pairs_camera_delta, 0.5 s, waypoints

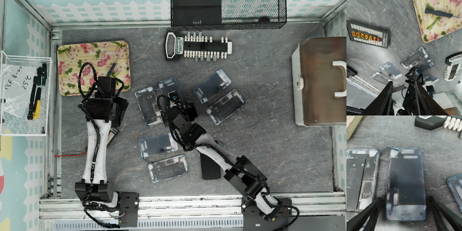R 10 -34 1453, -22 -51 83, 94 -34 4, 92. L -190 -10 1271, 13 6 99, 34 -94 1, 43. Camera 1457, 0 -9 -100

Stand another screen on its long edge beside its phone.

R: position x=-1 y=-2 z=+0 rotation rx=+0.7 ry=-0.2 rz=+0.2 grip=-3 | L: position x=+0 y=+0 z=+0 grip=+1
